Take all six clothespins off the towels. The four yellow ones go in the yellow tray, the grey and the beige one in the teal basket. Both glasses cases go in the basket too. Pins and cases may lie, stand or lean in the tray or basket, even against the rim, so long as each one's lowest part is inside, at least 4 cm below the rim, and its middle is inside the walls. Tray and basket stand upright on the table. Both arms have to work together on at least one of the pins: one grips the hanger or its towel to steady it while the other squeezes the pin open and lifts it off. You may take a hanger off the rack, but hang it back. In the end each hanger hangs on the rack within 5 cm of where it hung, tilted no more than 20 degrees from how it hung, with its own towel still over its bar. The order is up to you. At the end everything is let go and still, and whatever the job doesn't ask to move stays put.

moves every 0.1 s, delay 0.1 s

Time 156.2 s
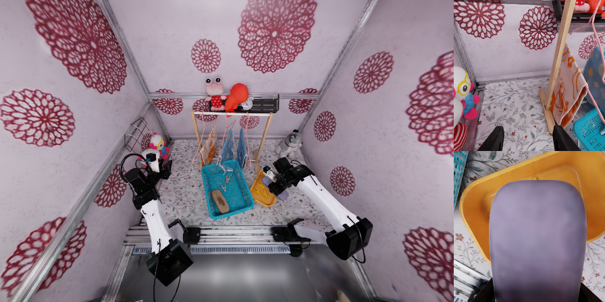C551 R564686326494598519578493562064 L418650352520520596598498480049

R442488465506525501500
R435489481505525501500
R429492493505525501500
R429499514503525500500
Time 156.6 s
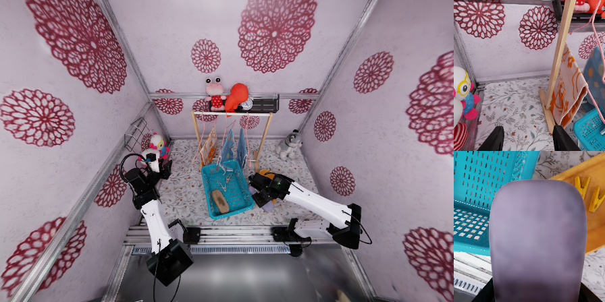C551 R542685312500598520584490553064 L418650352520520596598498480049

R431503527502523500500
R434509538502521502500
R437514541503519503500
R454525534504513504500
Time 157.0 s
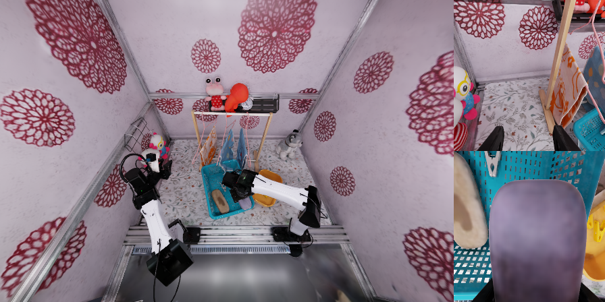C551 R514691321506598517593488535064 L418650352520520596598498480049

R468535529505509506500
R487542520505505505500
R495547517505503504500
R499546514504502503500
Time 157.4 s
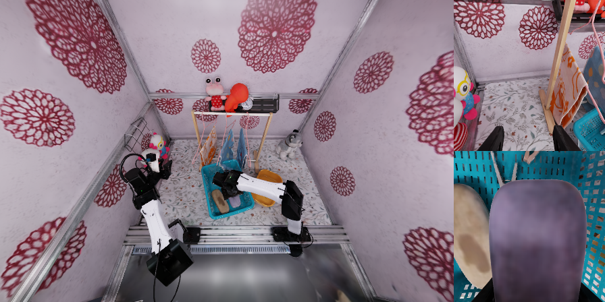C551 R508703325506598517595489530064 L418650352520520596598498480049

R499542514503502502500
R500531512503502501500
R502523510503502500500
R502511508503501501500
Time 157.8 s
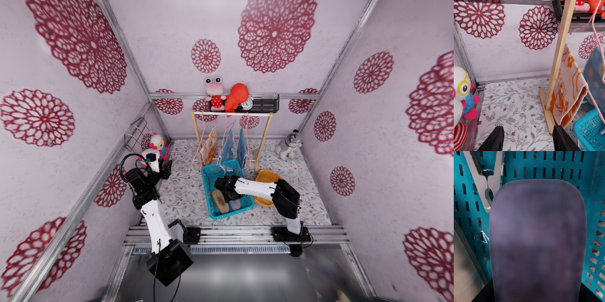C551 R509718326508598516595487529064 L418650352520520596598498480049

R502503508503501501500
R502499507
R502498507
R503498507502501500514
